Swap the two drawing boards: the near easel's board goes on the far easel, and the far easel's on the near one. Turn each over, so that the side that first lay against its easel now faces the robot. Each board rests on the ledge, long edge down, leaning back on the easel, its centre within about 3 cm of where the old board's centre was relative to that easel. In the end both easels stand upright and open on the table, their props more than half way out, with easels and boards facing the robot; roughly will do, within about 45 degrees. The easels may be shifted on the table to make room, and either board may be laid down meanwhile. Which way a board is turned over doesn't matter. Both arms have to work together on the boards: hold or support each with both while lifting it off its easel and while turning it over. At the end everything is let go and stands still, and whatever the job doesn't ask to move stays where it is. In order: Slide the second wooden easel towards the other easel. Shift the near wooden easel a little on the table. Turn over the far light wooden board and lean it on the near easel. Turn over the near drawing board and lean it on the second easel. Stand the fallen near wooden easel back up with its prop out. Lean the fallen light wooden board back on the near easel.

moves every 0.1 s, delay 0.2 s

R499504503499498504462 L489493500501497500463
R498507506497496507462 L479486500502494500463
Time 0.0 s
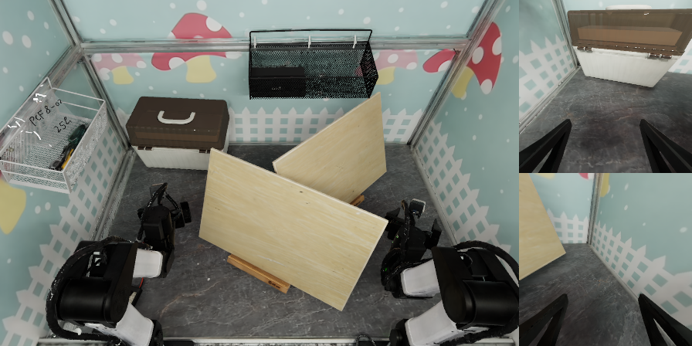C551 R615692367558514580580477445094 L429697385481531593598501520093

R497510509496494512481 L469476497503491501481
R495507512497493515500 L466465496505490502500
R493505515498493516500 L465459496506490503500
R490509515496491519500 L479458489505494510500
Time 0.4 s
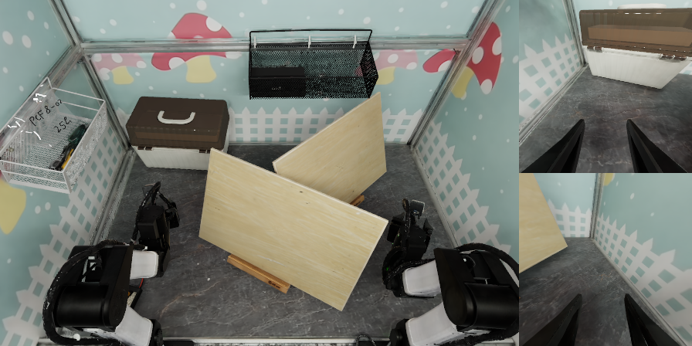C551 R615696368554523581584480449057 L421694383474531591596501527057

R489512516494490522500 L494459482502498517500
R491508512495492518500 L502471484500500515500
R489506512495492519500 L514484481497504517500
R487507511494491520500 L524498479493506520500
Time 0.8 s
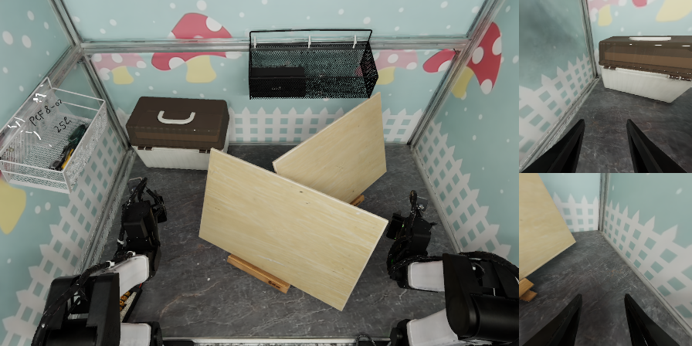C551 R614699372543535583590493456057 L417679380468521592595508531057

R490503509496493516500 L521503481493506516500
R489501510495493517500 L523499482496506517500
R487502510494492519500 L524498482497507518500
R490498509496494517500 L523500484497506516500
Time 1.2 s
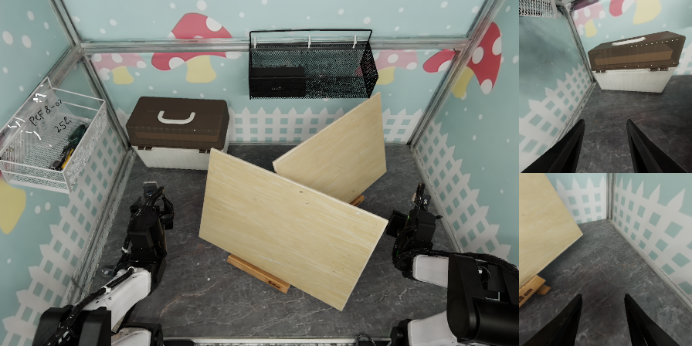C551 R611703374531547582593504462057 L424678374472520594594524523057

R489498509496493518500 L525499483497507516500
R487501508494492519500 L526499482497507517500
R489499508495493516500 L522501484497506515500
R487500508494493518500 L524504483497507516500
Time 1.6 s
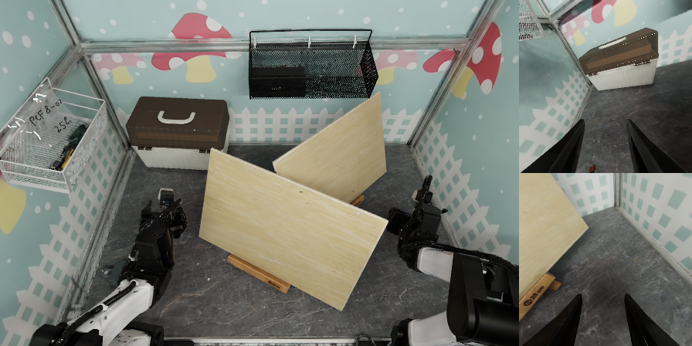C551 R609704376518556581593518467057 L435678369480518596591539512057

R485505506492492520500 L525506482497507517500
R488505505493493517500 L522505483497506515500
R487503505492493518500 L523504482498507516500
R485502505492492520500 L524504481498507517500
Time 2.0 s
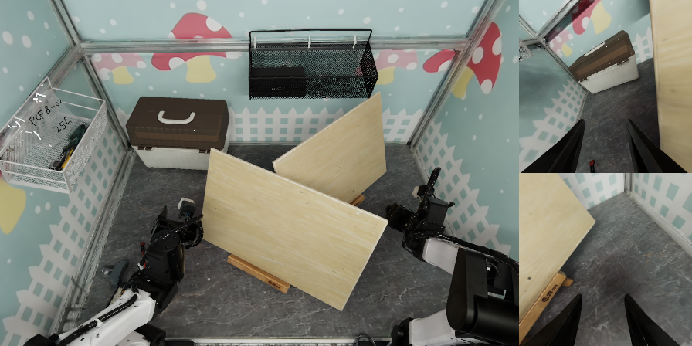C551 R607704379504562578591531471057 L446680363490519598585553499057

R487500505493493517500 L520506484498506514500
R487500505493493518500 L521507483498507515500
R484501504492492520500 L521508482498507516500
R487500504493493517500 L519507483498507514500
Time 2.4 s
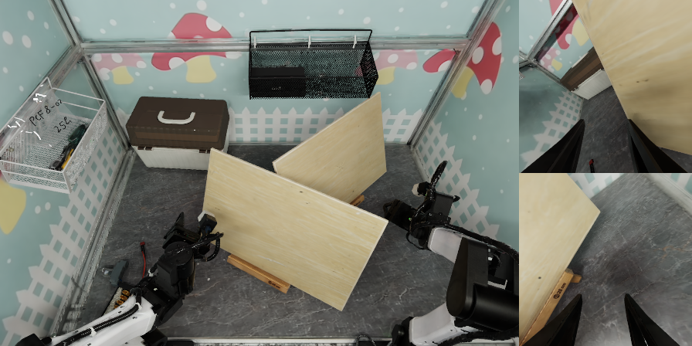C551 R604706380487567573586544474057 L456682358498519598575566489057

R486500503493493519500 L520508482499508515500
R484499502492492520500 L520509481499508516500
R486499502493493517500 L517508483499506513500
R485498502492493519500 L519509482499507514500
